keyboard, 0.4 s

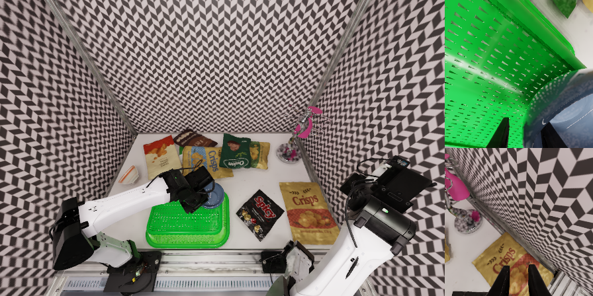R 428 447 216, 58 59 56, 70 0 -72, 18. L -101 660 239, 16 98 11, 78 -19 59, 33. Camera 793, -1 77 64, 100 1 0

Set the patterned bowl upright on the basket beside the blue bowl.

L> a13 r37 w1 k1 e1 j1 z3
